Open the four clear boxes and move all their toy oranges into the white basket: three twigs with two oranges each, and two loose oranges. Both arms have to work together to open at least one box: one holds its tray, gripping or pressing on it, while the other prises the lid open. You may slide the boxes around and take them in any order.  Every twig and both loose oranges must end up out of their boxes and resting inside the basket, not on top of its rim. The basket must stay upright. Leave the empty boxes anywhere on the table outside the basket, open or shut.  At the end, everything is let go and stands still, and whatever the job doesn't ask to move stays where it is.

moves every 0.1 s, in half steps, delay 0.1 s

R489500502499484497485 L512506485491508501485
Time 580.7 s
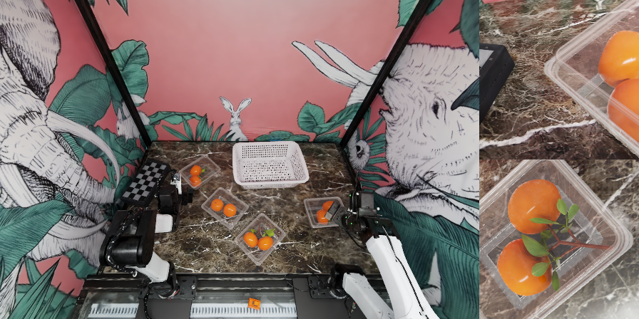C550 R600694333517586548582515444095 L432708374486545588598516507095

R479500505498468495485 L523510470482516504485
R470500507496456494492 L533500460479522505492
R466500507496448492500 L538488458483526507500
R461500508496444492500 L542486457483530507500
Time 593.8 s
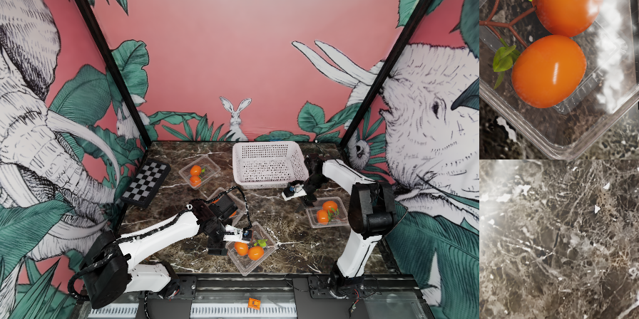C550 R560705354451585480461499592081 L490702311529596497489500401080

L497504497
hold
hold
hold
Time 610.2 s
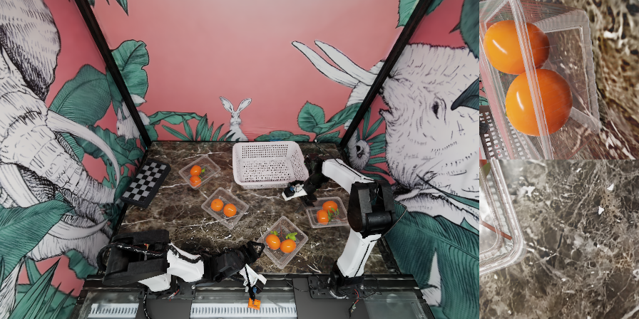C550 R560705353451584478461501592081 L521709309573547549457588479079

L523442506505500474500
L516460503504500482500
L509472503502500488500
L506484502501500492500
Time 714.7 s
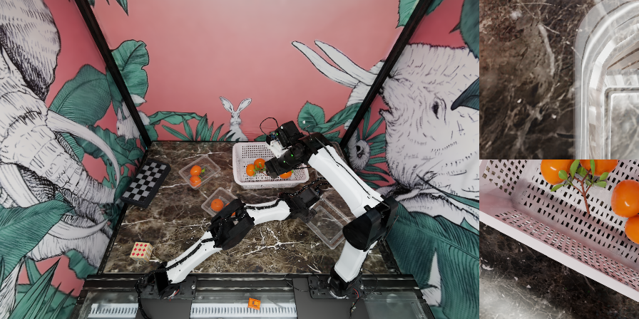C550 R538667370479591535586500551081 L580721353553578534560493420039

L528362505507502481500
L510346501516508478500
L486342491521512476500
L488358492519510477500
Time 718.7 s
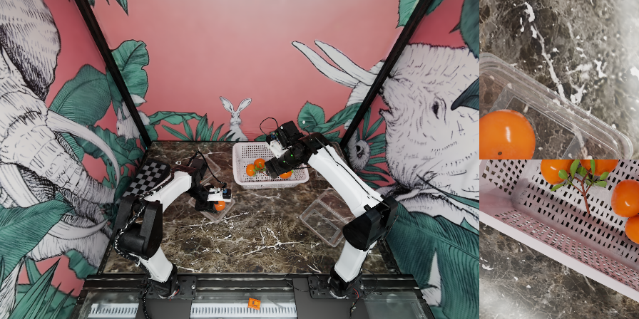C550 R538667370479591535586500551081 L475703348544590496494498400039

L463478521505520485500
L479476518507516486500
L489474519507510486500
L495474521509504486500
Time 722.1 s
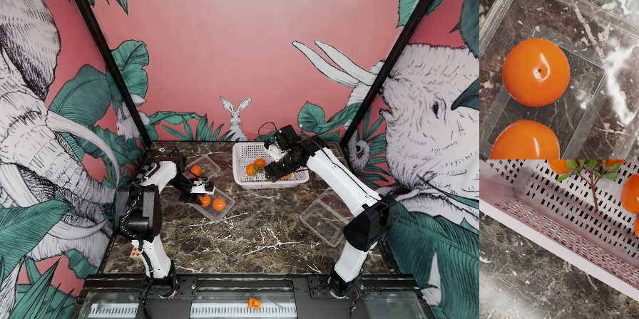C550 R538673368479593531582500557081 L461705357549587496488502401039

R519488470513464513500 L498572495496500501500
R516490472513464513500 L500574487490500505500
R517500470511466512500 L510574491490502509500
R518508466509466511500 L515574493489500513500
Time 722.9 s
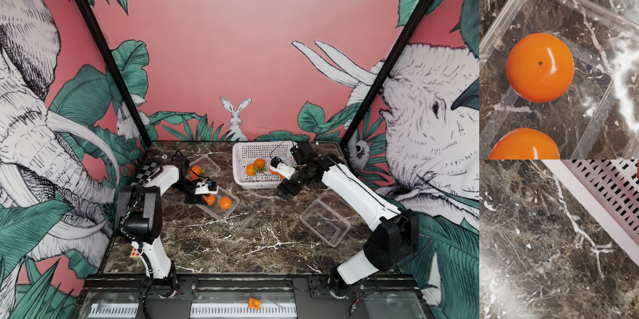C550 R548682357467592523561502579081 L467706358556583501495505400040

R515510463511466512500 L545574448485472518500
R515510463510466514500 L551574437483466519500
R507500475509474511500 L529574447480472521500
R507500475511474512500 L525574445480470523500
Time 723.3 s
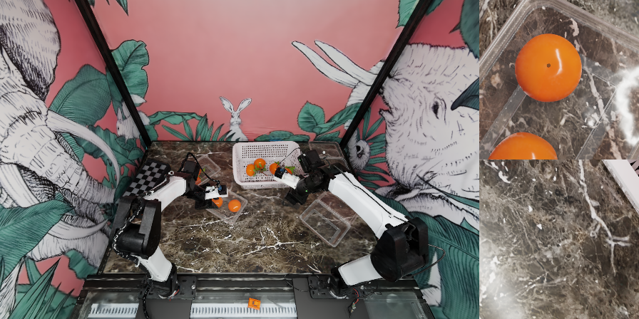C550 R552688351462591518550503587081 L479706353558581510505508400040

R508504471511472512500 L526574443478466522500
R510502472507478511500 L515574444480472523500
R510504472507476511500 L522574442479472524500
R509506469509474511500 L525574441479466524500
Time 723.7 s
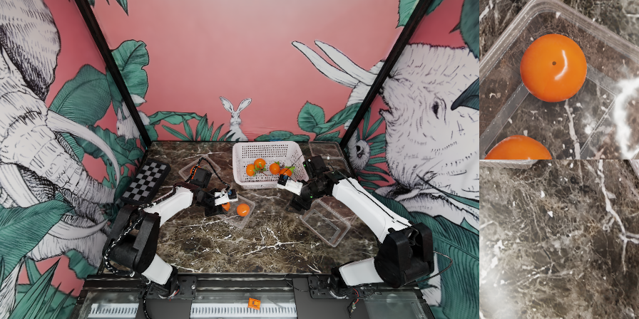C550 R554691348459590516540502591081 L488706348559580514515506401040

R509506469507478511500 L514574446479472524500
R509506467507476511500 L518574443479470524500
R509508467508474513500 L520574448479466524500
R508506471507478511500 L511572449481472525500
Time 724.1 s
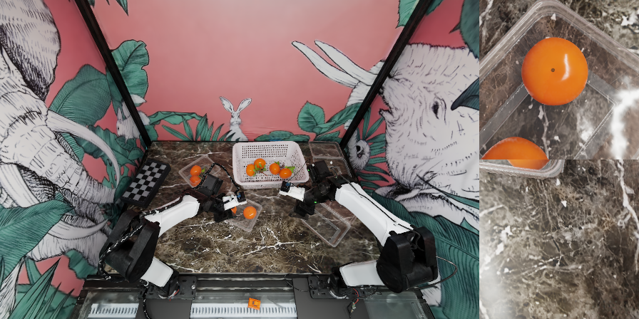C550 R557695344456589513531502595081 L498706343558580518525504403040

R509508467507476511500 L516574448481472525500
R507506468509476511500 L514574452483470526500
R507506468506478513500 L510574453485476526500
R507506468506478513500 L507574456485478526500
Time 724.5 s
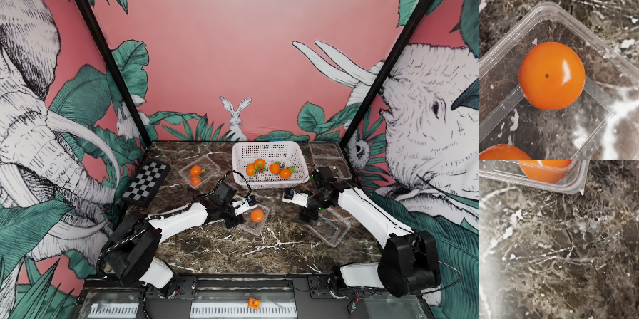C550 R560699340453588510522501598081 L508706337556580521533502406040

R504506470506478513500 L497574465485480526500
R505506468505480510500 L497574465486484527500
R501500473505484510500 L490576469486488527500
R501498477503488510500 L481576470486492527500
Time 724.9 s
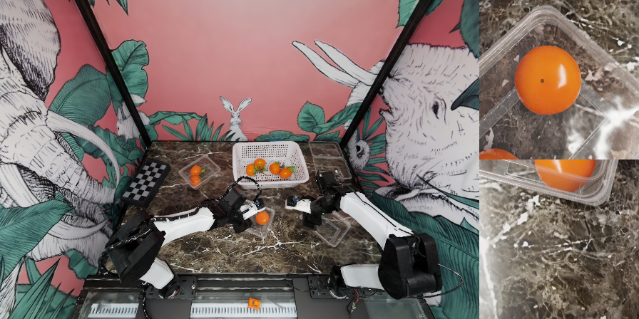C550 R562702336451587507513500599081 L514706334555580524539501408040

R501500477501492509500 L476576471486496527500
R503500478499494508500 L475576468486498527500
R501500477499496510500 L476576466486500527500
R503498480499498510500 L474576466486500529500
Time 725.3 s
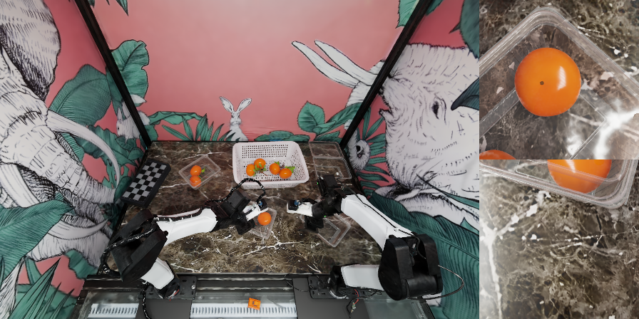C550 R564705334451587505510499600081 L516706334555580525540501408040

R501498479499498510500 L474576466486502529500
R500496481499498508500 L472576465486502529500
R497494484499498508500 L469576468486500529500
R494490487499498508500 L464576469486500529500
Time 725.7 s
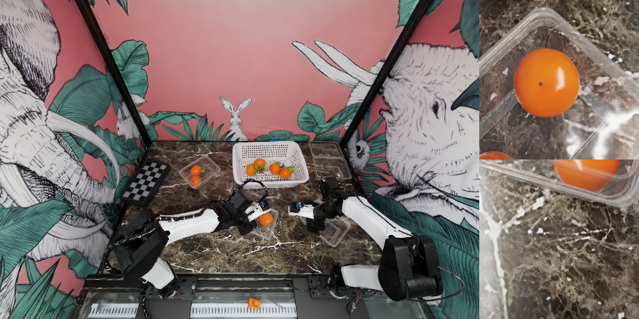C550 R565706333450587504510500600081 L518706333555580524539501408040

R493488489499498508500 L464576469486500529500
R493488489499498508500 L462576470486500529500
R493488489499498508500 L462576470486500529500
R493488489499500508500 L462576470486500529500
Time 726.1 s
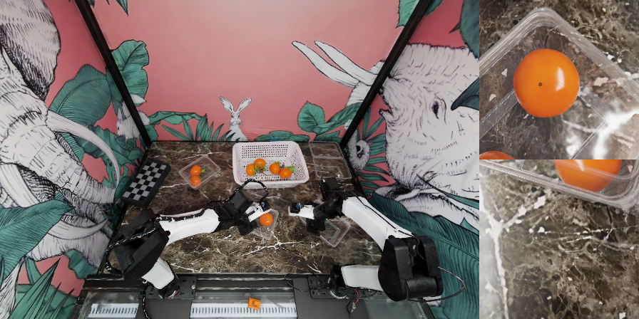C550 R565706332450587504509500600081 L518706333555580524539501408040

R495490490499500508500 L462576470486500529500
R497494490 L462576468486500529500
R499498491 L462576470486500529500
R500502494 L462576470486500529500
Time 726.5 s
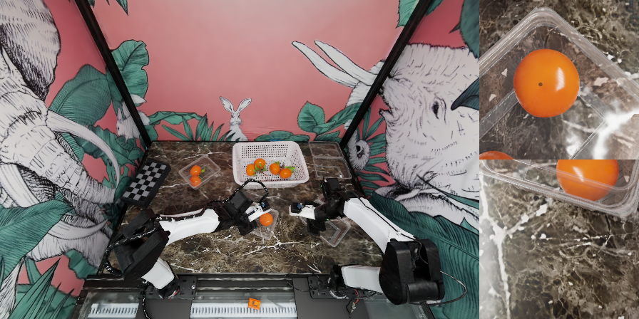C550 R564705332447585505509499600081 L518706333555580524539501408040

R499502496 L462576470486500529500
L462576470486500527500
L462576470486500529500
L500500500500500500500
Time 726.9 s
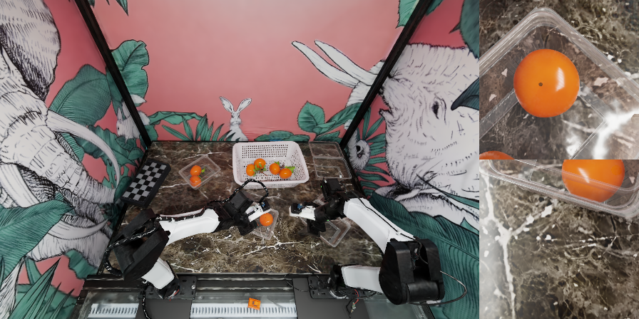C550 R564705331446584504509501600081 L518706333555580524539501408040

hold
L498504499
L497506501
L497506501
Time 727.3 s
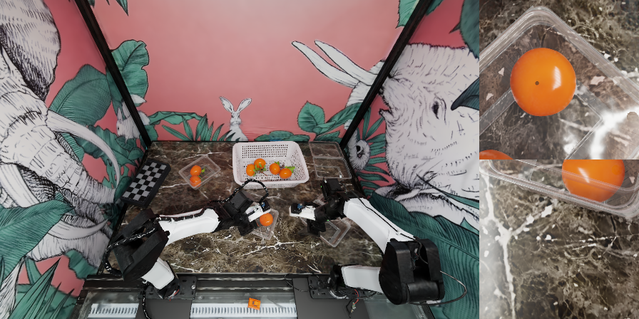C550 R564705331446584504509501600081 L518706332555580523538500408040

L497506501
R501498490500494500500 L489498494497498508540
R502498482500488500500 L481492487494498513540
R503498473500484500500 L485462488494502511520
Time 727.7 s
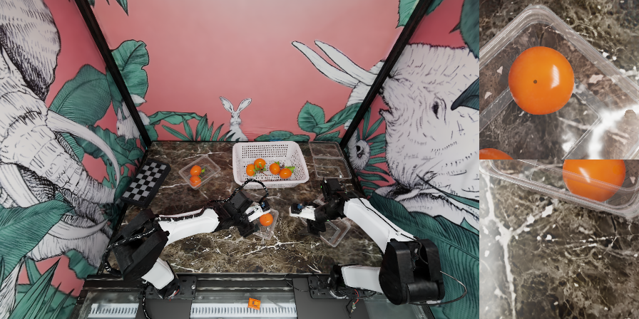C550 R564705331446584504508501600081 L517706332554581522538499408069

R503498472500482500500 L493434491498506506500
R501498477498488499500 L499440497504506501500
R503498473498484499500 L493438508506516500500
R505498468498482499500 L483442519505526504500
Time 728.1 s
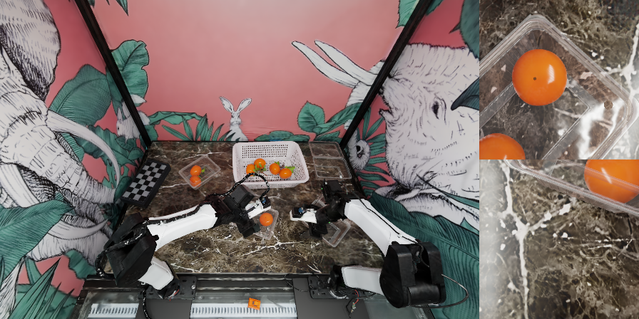C550 R565704328447585500501500600081 L517697330553583519537498407079

R506498464500478500500 L472454531504536506500
R506498464500480500500 L465468539506542506500
R505500466498480499500 L456508529502550511500
R505500468497480501500 L454534522499554515500
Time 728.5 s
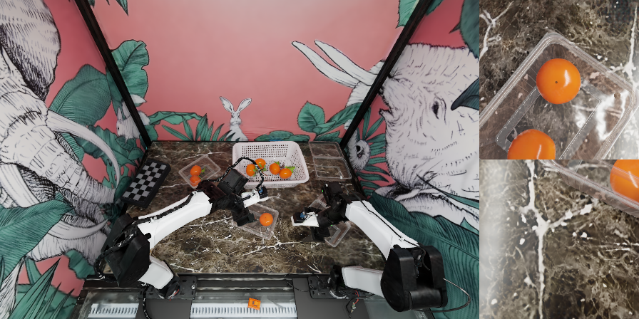C550 R565704324447585496492500600081 L512687337555582515525501403079

R507502468497482501500 L455542520497558514500
R507502467497482501500 L457540521501558511500
R507500467498482499500 L457542519501562509500
R506498470498484499500 L457546515502562507500
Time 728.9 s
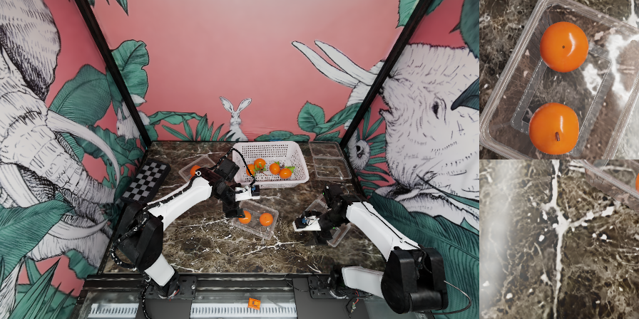C550 R566704320447585492484499599081 L504692343551586502503500400079

R504500476498488499500 L471538505501550504500
R505502479496490499500 L475536500501548503500
R505502480496490499500 L479532499502546501500
R507502481496492499500 L478532501500542500500
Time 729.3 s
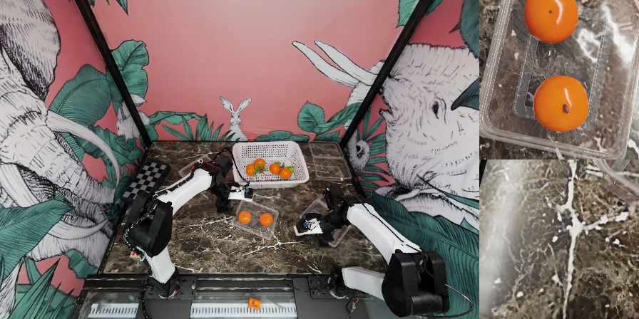C550 R566704317448585489478499598081 L499697346548588492481501402079

R506502483496494499500 L481530500497532501500
R505502485496494499500 L485526501497522501500
R505500487496496499500 L492522504496516501500
R504502489 L494524506496510501500
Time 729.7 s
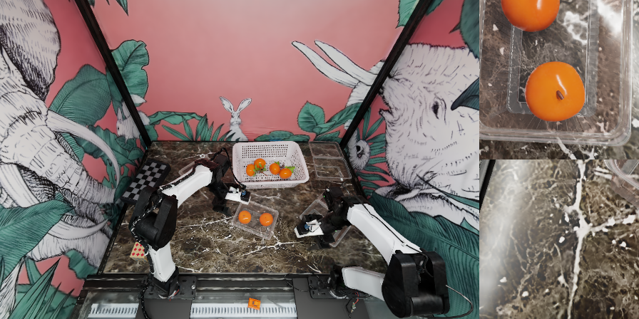C550 R567704316448584488475498597081 L496700347545588486467502405079

R504502489 L493526508494508500500
R504502489 L491526507493506502500
R504500489 L493524508494506500500
R505500491 L496520505494506500500
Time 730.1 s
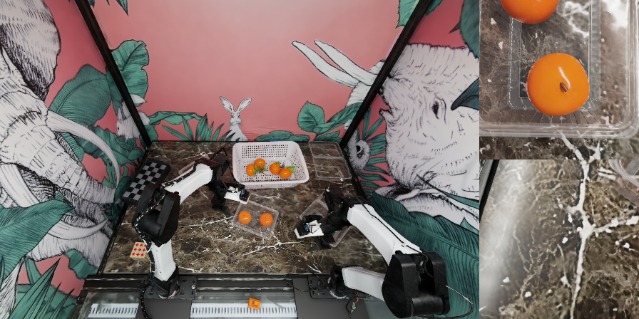C550 R567704316448584487475499597081 L495701349545588485465501406079

R504500495 L496518499494504500500
R503502497 L499514497494504500500
R501502496 L499514497494504500500
L499514497494504500500
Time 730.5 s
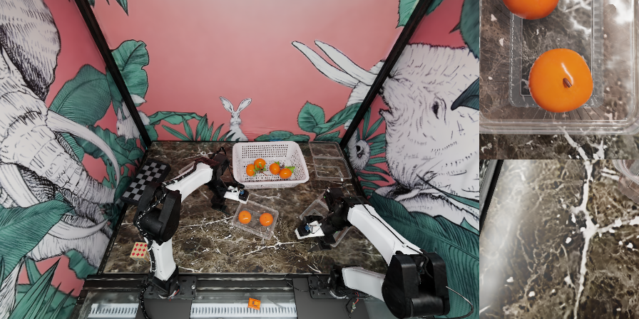C550 R567704315448584487475499597081 L494702350544588484464501407079

L499514497494502500500
L498512495
L499506496
L499504496
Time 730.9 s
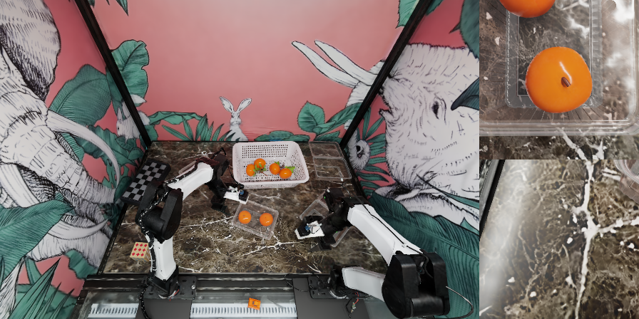C550 R567704315448584486475500597081 L494703350544588482464499407079

L499504497
hold
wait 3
L502520507504500499500
L503538516508502496500
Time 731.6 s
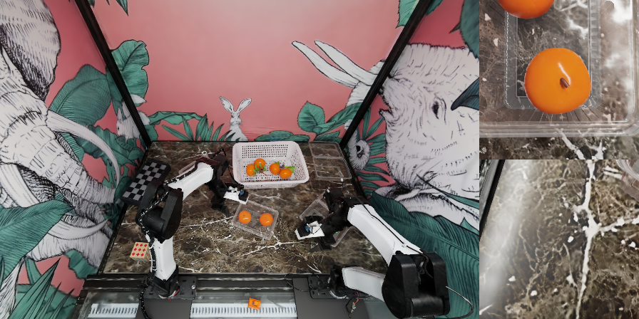C550 R567704315448584486474500597081 L494704350544588481463499407079

L502558513507500498500
L502570513
L504556506503500499500
L505538504503498499500
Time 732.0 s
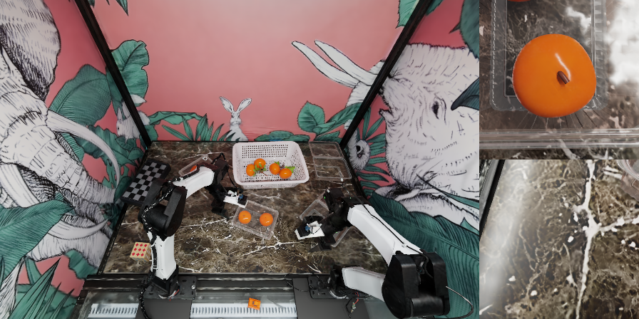C550 R567704315448584486474500597081 L494712349544588481463498407079

L513518505
L521506501504496499500
L527502501504488499500
L533502497503482499500
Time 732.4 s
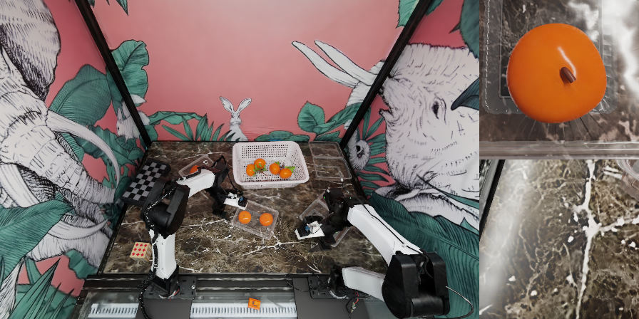C550 R567704315448584486474500597081 L494716350545588481464498407079

L537498490503472499500
L544490490507466498500
L549480487510462497500
L552474490511460498500
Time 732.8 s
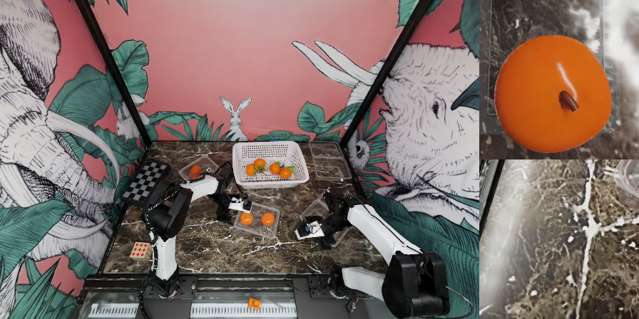C550 R567704315448584486474500597081 L499719344545587483474494404079

L542476500511466498500
L535480504511470498500
L526484505511476499500
L525484502513480500500
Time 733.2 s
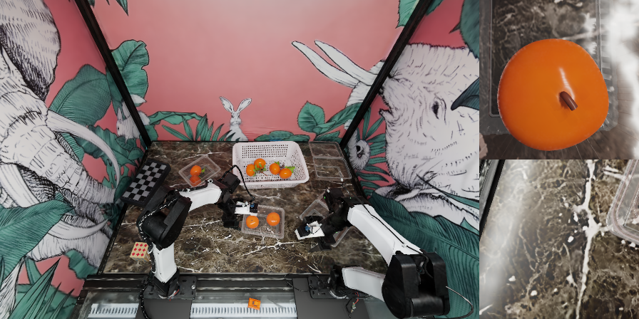C550 R567704315448584486474500597081 L504718340547588488487494401079

L522482503513484500500
L518482508513488498500
L514482509513492498500
L513482506513494498500
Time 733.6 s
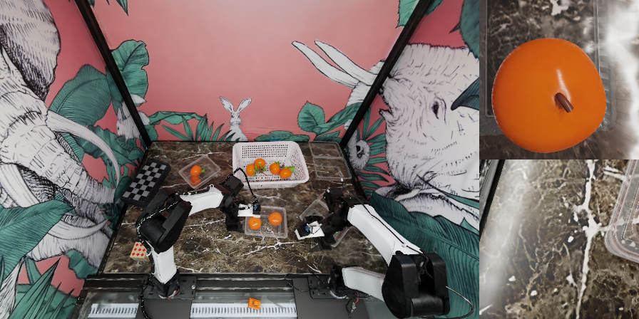C550 R567704315448584486474500597081 L507718337546588490492493401079

L513482500513496498500
L513482498513498498500
L511482504513498498500
L511482510513498498500
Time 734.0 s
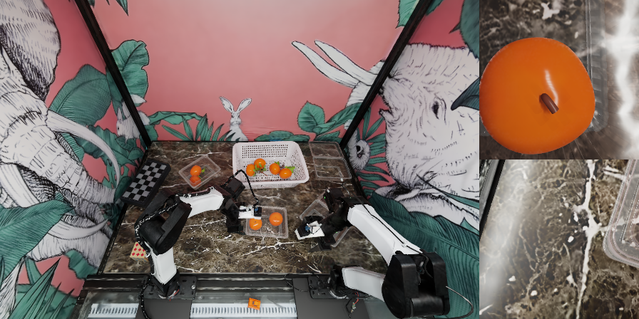C550 R567704315448584486474500597081 L507718335546588490492493401079

L508482513513496498500
L508482513513496498500
L508482513513496498500
L508482513513498498500
L508484513511498498500
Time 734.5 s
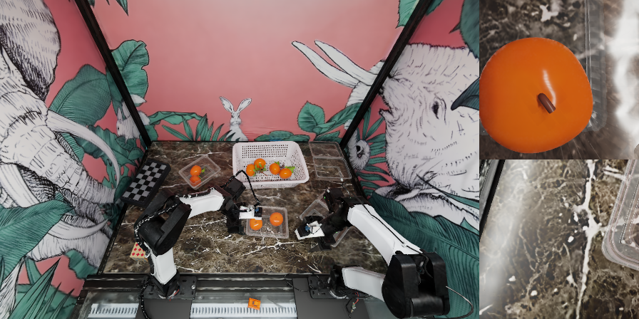C550 R567704315448584486474500597081 L508718335546588492492495400079

L505490510507498498500
L502498507
hold
hold
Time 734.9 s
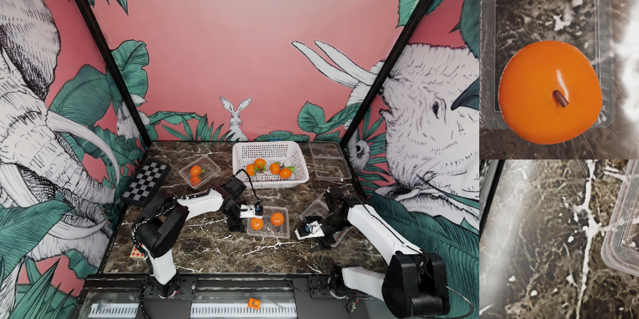C550 R567704315448584486474500597081 L509716337547588496493499400079

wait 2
L492494497
L485488499
L484454499
L484422497
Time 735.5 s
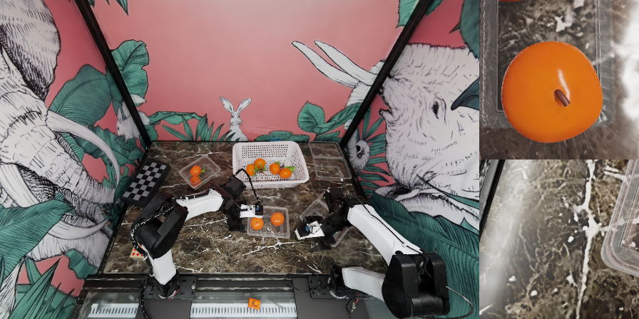C550 R567704315448584486474500597081 L508715337547588496493499400079

L485402499510506497500
L488394504520512492500
L484422499529518491500
L483448500532522492500
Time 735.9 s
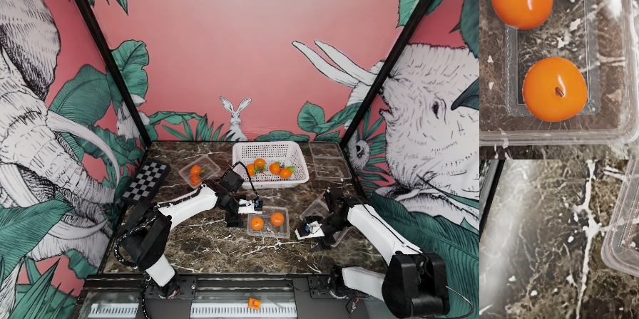C550 R567704315448584486474500597081 L508701337550586501491507401079

L485476501537524492500
L486494504539526492500
L490502509544526490500
L497498516547526487500
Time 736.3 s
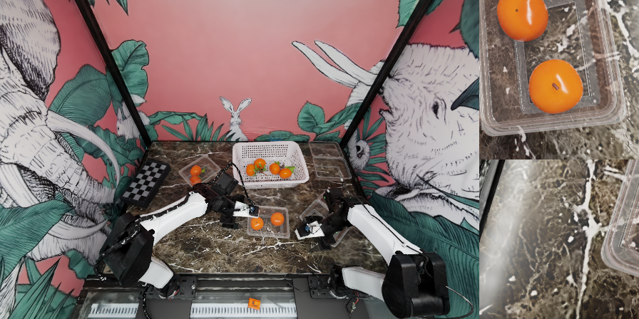C550 R567704315448584486474500597081 L505697335555583509481523405079

L500496519549526485500
L504494520552526484500
L505494521552524484500
L506492519552524484500
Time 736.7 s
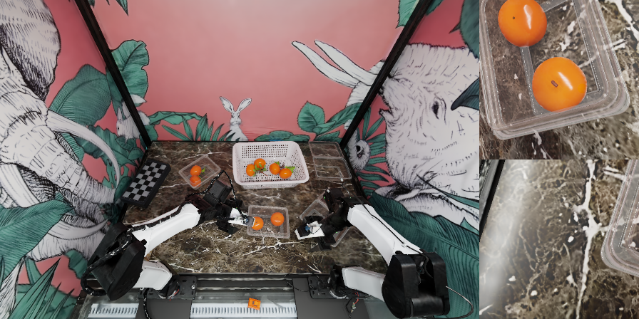C550 R567704315448584486474500597081 L504699335561577518471542414079

L506492519555524483500
L506490519555526483500
L507490515555526481500
L510486514555528481500
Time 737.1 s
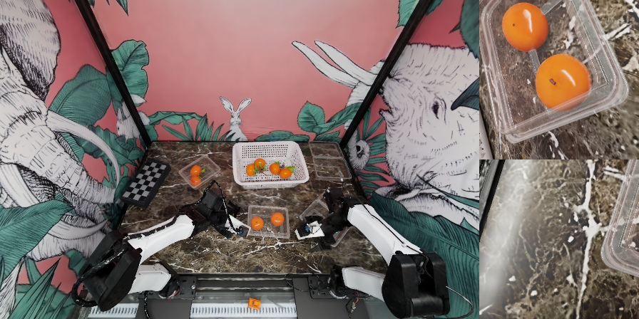C550 R567704315448584486474500597081 L503701335568569527465561429079

L513484511555528481500
L516480510555528481500
L516478508556528479500
L515478505556528479500
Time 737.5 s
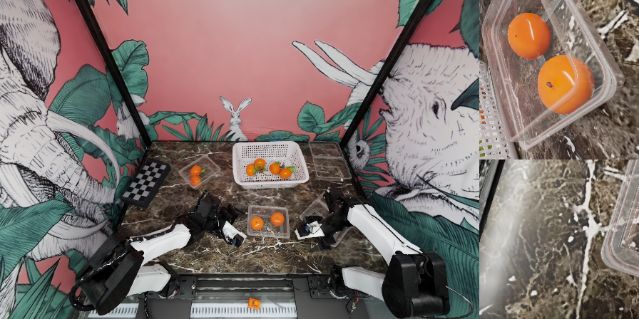C550 R567704315448584486474500597081 L503703335575558532462577449079

L518478504553526480500
L520480503550524483500
L525482502543522485500
L527482501538518488500
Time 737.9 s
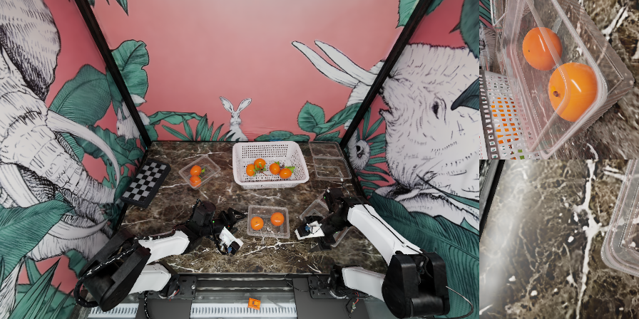C550 R567704315448584486474500597081 L504703334582546535463588470079

L524480504529514489500
L523484501520510492500
L523488501513508494500
L522496499508506496500
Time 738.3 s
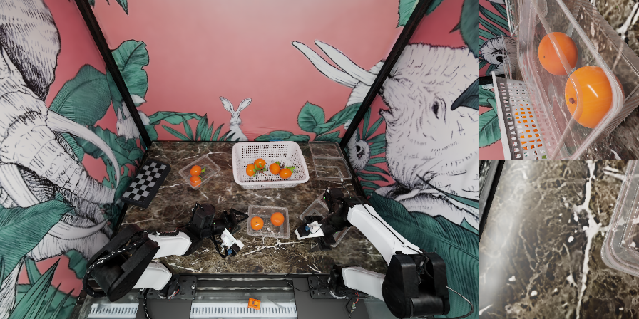C550 R567704315448584486474500597081 L507702334585539535465592483079

L520500503505504498500
L520498505
L516496510
L511492510
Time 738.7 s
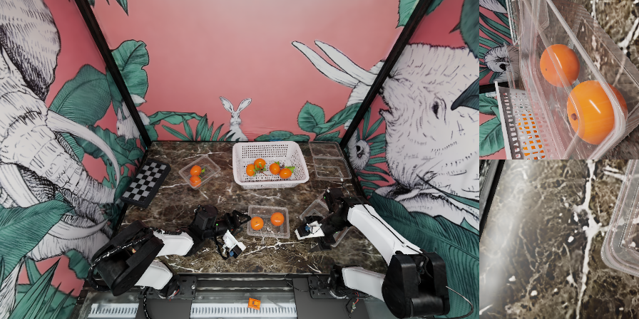C550 R567704315448584486474500597081 L509702333586538533465593485079

L508492513
L508492513
L508492513
L509492511
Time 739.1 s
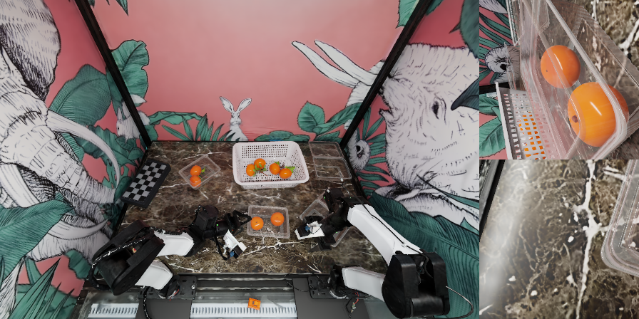C550 R567704315448584486474500597081 L510702333586538534465593485079

L507492511
L504494508
L502496505
hold
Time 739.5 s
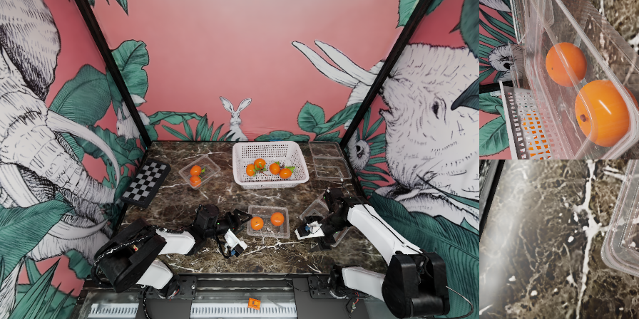C550 R567704315448584486474500597081 L511701334587537534466593486079

hold
hold
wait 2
R497520520506496500500
R492542542513494500500 L498500499
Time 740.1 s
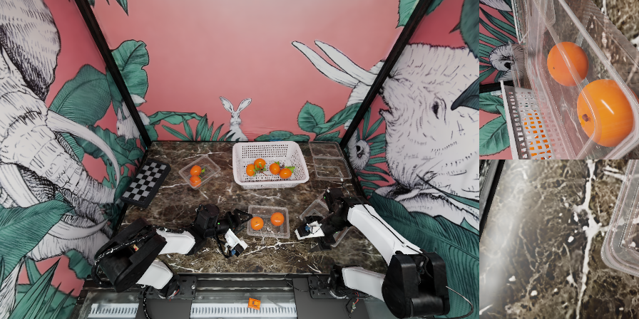C550 R567705315448584486474500597081 L511701334587536534466593486079

R490560537510498501500
R487566525508500501500
R482548511504502499500
R477532507502502501500
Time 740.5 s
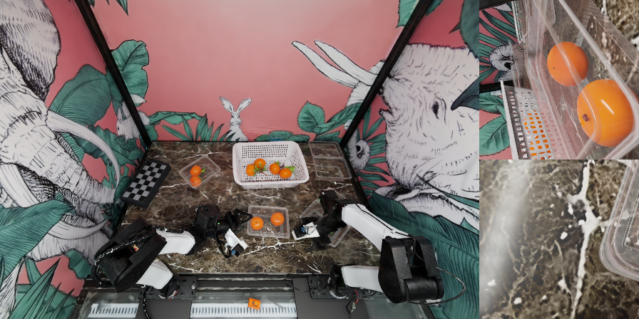C550 R566714317449585485473501596081 L511701334587536534467593486079

R474514508
R477506507500504500500
R475502506
R475500506
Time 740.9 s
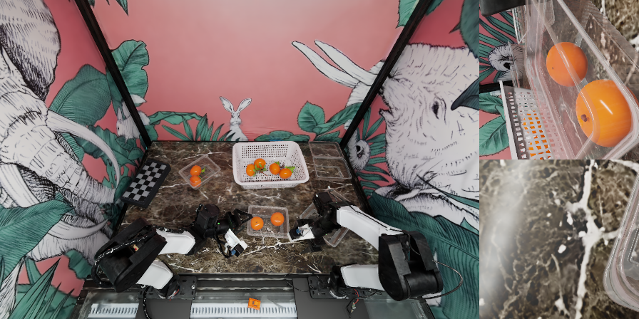C550 R563716316449585485473501596081 L511701334587537534466593486079

R476500509
R476498509
R476498509501502503500
R474498508 L500498500
